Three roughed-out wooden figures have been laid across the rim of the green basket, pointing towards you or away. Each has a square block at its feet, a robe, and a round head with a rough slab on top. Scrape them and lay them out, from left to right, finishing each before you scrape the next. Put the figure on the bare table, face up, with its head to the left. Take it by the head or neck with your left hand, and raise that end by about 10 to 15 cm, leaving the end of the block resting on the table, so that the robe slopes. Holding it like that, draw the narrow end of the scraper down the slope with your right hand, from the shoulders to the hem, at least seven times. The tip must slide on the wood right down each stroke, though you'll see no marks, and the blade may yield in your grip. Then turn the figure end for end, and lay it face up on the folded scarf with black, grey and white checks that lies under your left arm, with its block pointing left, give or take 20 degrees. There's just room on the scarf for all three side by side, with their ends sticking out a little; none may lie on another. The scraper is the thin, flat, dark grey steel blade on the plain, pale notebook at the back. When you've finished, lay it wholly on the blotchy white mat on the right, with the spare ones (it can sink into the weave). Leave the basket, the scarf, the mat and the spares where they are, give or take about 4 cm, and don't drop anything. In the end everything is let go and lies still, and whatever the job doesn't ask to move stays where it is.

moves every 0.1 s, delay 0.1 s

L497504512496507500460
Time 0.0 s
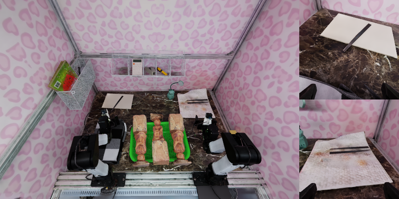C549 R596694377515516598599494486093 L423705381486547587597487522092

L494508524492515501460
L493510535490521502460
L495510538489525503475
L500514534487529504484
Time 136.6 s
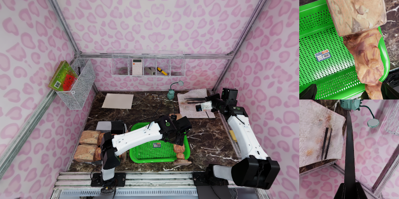C549 R590654384488557581468421552015 L531674326519595525596488474091

L513507503503484503500
L511506504503485503500
L514506504503487503500
L514508503503489503500
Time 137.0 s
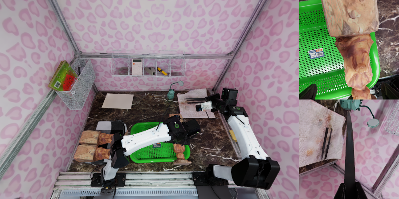C549 R590654384488557581468421552015 L536674325515595529598488487091

L510509503502490503500
L508508503502491503500
L508508503502492503500
L509508503503493503500
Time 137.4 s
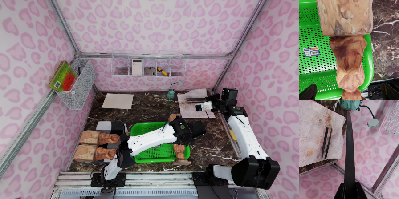C549 R590654384488557581468421552015 L541674325513594530599488495091

L508509502503493503500
L505509503502495504500
L502509504502496503500
L501508505502497503500
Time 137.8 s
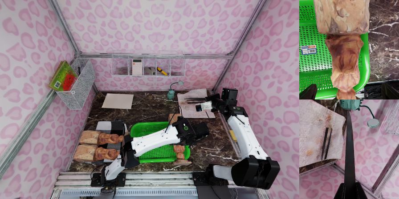C549 R590654384488557581468421552015 L542674324512594531599488498091

L500509505502497503500
L500509505502497503500
L501508505502498503500
L501508504502498503500
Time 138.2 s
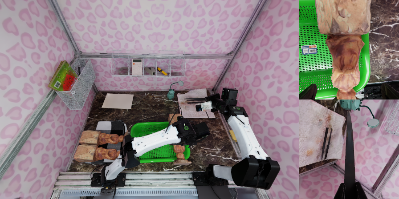C549 R590654384488557581468421552015 L542674324511594531599489499091

L502505503
L501501502
L501498501
L500498500
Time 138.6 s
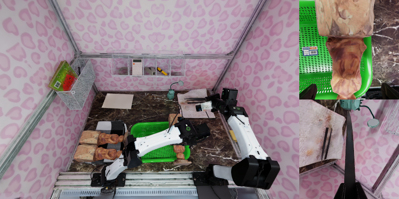C549 R590654384488557581468421552015 L543677325508594533600492500091

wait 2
L500512502499500502500
L500522505498500505500
L500524505498500505500
L501528506498501505500
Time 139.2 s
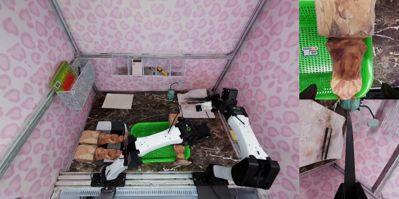C549 R590654384488557581468421552015 L543679325506594532600494501091

L500527507498501504500
L501525508499501503500
L501522510
L501517508
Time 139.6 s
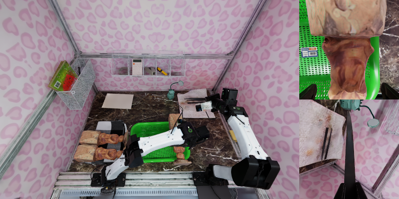C549 R590654384488557581468421552015 L543685326502595532600497500091

L501515508499501501500
L501513507
L500514507
L499516507
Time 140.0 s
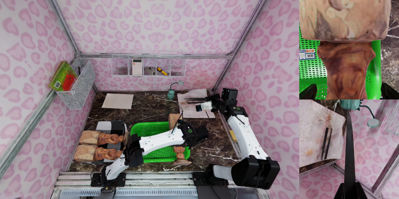C549 R590654384488557581468421552015 L543688327502595532600498500091

L499515507499500502500
L500513507
L499511506
L499510505
